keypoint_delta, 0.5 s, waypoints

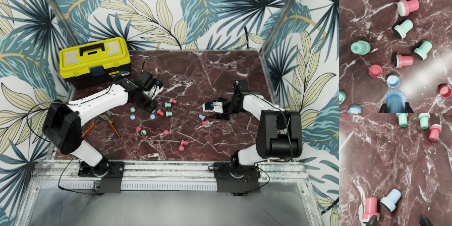R 178 806 418, -66 73 17, -1 -24 97, 43. L -102 771 432, 22 95 23, 78 -3 -62, 17. Camera 879, -2 89 46, 100 2 0

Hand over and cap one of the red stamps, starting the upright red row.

R506508499509506480504512490 L499515497480502513507500494
